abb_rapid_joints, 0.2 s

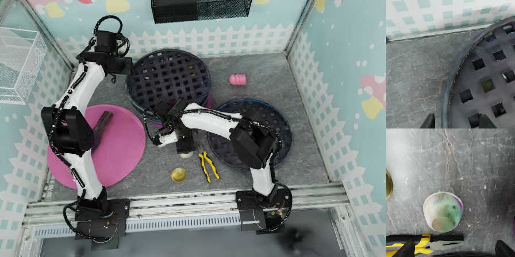R joints 53 110 85 -63 1 -46, 228 -20 70, 3 -1 -100, 99 13 3, 80. L joints -11 118 111 -44 -1 0, 538 205 191, 62 -10 -78, -17 -99 0, 43. Camera -139 -50 899, 46 -1 -89, -6 -100 -2
T_ROB_R: MoveAbsJ [52.8,110.4,84.8,-63.1,1.5,-46.1], vmax, fine, tool0;
T_ROB_R: g_MoveTo 80.4;
T_ROB_L: MoveAbsJ [-11.4,117.9,111.1,-43.8,-0.6,-0.1], vmax, fine, tool0;
T_ROB_L: g_MoveTo 43.0;

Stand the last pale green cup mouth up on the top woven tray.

T_ROB_R: MoveAbsJ [53.2,110.2,83.7,-63.6,-0.2,-46.4], vmax, fine, tool0;
T_ROB_R: g_MoveTo 81.3;
T_ROB_L: g_MoveTo 43.8;
